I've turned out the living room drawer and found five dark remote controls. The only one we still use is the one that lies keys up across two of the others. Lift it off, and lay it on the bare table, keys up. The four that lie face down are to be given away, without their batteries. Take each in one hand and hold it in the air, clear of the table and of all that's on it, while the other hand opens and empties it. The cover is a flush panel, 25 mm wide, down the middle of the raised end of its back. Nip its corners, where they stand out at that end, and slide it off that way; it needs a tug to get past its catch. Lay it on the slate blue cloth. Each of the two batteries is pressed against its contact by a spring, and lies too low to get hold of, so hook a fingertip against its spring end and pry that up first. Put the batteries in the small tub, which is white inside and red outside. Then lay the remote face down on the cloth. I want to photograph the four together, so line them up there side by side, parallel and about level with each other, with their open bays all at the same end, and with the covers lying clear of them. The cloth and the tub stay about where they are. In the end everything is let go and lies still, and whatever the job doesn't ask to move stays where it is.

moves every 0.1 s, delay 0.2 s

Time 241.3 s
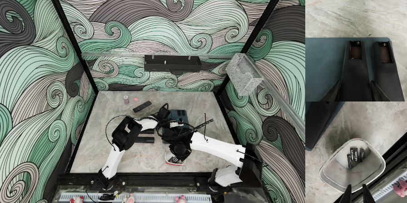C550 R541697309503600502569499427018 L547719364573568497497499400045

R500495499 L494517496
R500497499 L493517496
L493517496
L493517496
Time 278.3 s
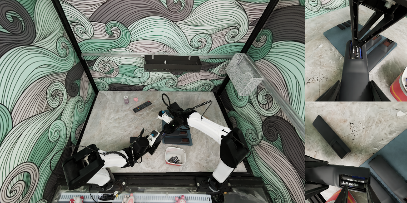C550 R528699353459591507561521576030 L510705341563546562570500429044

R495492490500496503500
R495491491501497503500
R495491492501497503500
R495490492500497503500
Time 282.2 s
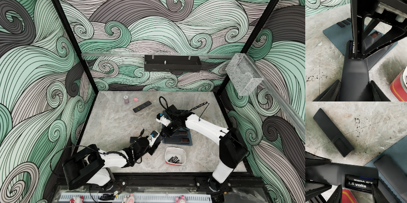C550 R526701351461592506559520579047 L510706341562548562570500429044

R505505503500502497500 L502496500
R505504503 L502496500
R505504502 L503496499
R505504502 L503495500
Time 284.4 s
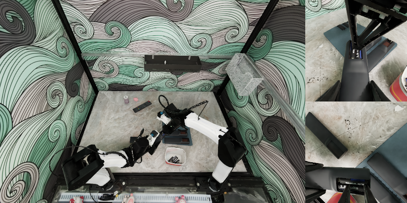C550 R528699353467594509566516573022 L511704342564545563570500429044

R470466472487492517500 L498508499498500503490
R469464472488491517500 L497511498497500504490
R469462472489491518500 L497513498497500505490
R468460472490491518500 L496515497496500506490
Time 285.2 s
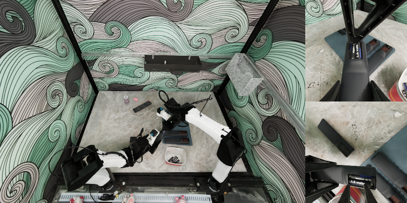C550 R525689352462593503565524572022 L511702342565541564570499429044

R483481481494494510500 L497512497497500504490
R483481483496494511500 L497507498498500503490
R483480484496494511500 L498503499
R482480484497495511500
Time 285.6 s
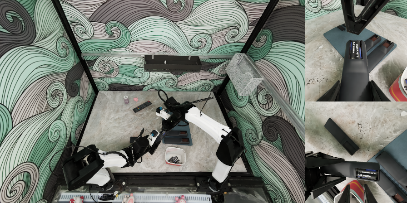C550 R525688351462593501564526572022 L511705341563546562570500429044

R484481486497495511500
R487483488498496509500 L501497501
R491485492499497508500 L501497501
R494487495500498506500 L501497501
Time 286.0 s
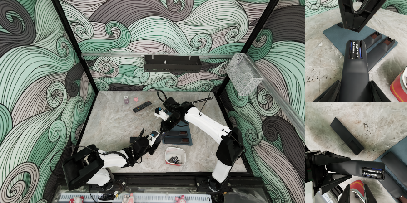C550 R522687349458591497561531573022 L510706341563548562570500429044

R496491497500499504500 L501497501
R498496499 L501497501
L501497501
R500502501 L501498500
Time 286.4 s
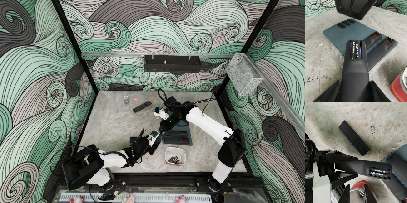C550 R520683347453588496558534574022 L510706341563547562570500429044

R501502501 L500498500
R501502501
R501502501
R501502501
R501502501
R501502501
R501502501
R501502501
R501502501
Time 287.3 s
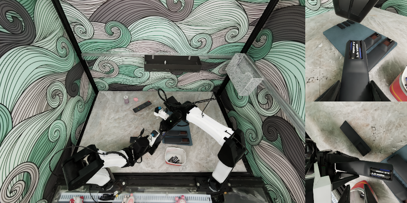C550 R520683347453588496558535574022 L510705341563547562570500429044

R501502501
R505507505501506493500
R510512508502511487500
R514517510501516482500
R516520511500518479500
R518522512499520478500
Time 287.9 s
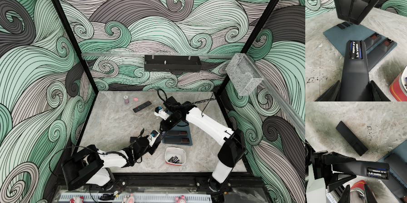C550 R522684348459591501564528571022 L510705341563547562570500429044

R520524512497521476500
R522524511496521476500
R521521510496520477500
R520518505496516481500
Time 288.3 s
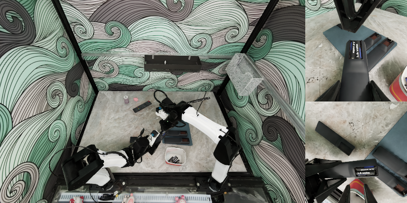C550 R525688352477597506580515558022 L510705341563547562570500429044

R516513501494534488500
R512508498492552494500
R508506498492568498500
R506505498491576500500
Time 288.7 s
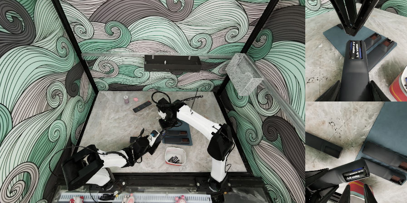C550 R528691352489599506594508534022 L510705341563547562570500429044

R505507498491581500500
R505507499491583501500
R504510499492561498500
R504514499494539496500
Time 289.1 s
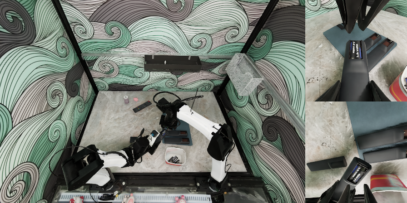C550 R527690350489599506592512463022 L511705341563547562570500429044

R504517499494520494500
R505518499495511494500
R505517499495506493500
R505516498496504493500
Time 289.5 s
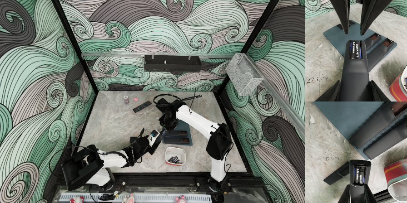C550 R526693350491599505577510436022 L510705341563547562570500429044

R505514498496502494500
R505511498497502494500
R505509498497501495500
R505509498498501495500
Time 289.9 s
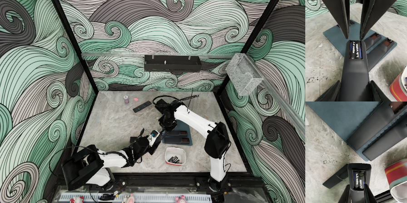C550 R525695350492600503575508435022 L510705341563547562570500429044

R505509498498501495500
R505509498498501495500
R505508498498501495500
R505505498498501496500
R504501498
R502498499
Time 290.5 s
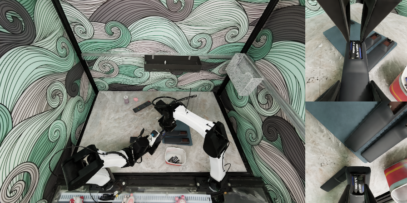C550 R526697349496600501575504434022 L510705341563547562570500429044

R501498500
hold
hold
hold
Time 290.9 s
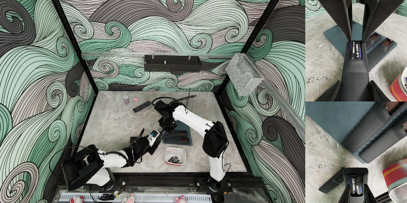C550 R527697349497600501575503434022 L510705341563547562570500429044

R500501500
R499503499
R499506499499499499500
R499509499
R499509499498500498500
R499510500
R499511500498500498500
R499508500
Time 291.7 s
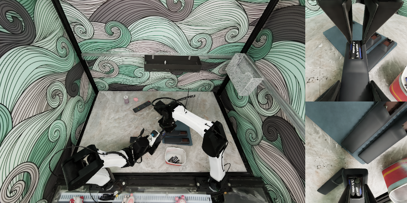C550 R526698349498600499575501434022 L510705341563547562570500429044

R499505500
R500503500
R500503501
R500503501
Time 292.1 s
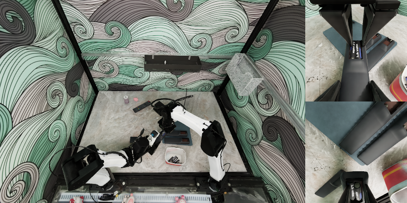C550 R526700349500600498575499434022 L510706341563547562570500429044

R500503501
R500503501
R500502501
L501498501
L501498501
L501498501
L501498501
L501498501
L501498501
R500501500500500500495 L501498501
R500501500500500500495 L502498501
R500501500500500500492 L502498501
R500501500500500500492 L502498501
R500501500500500500493 L502497501
